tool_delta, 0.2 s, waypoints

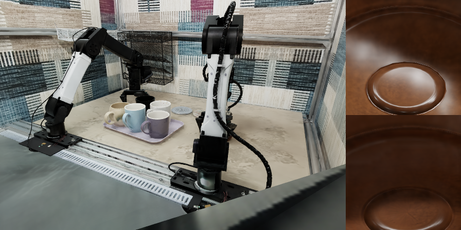R 156 381 718, -10 98 -15, 79 -1 -61, 93. L -192 373 1025, 0 99 -17, 100 0 3, 93. Camera 395, 0 38 93, 100 0 0

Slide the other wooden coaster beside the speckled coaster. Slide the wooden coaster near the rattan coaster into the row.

R558488490500495499500 L556505496502524530500
